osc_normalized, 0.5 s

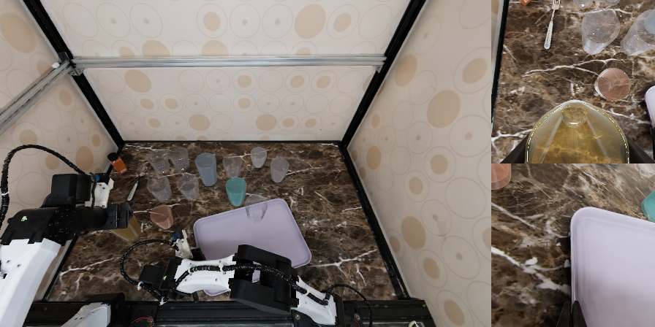R 189 105 24, 71 -5 -70, 25 -91 33, 3. L 236 321 207, 50 4 -87, 7 -100 0, 83. Camera -61 -58 798, 64 -1 -77, -1 -100 1

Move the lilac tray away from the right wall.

[0.006, -0.005, -0.002, 0.002, -0.002, -0.011, 1.00, 0.000, 0.000, 0.000, 0.000, 0.000, 0.000, -0.68]
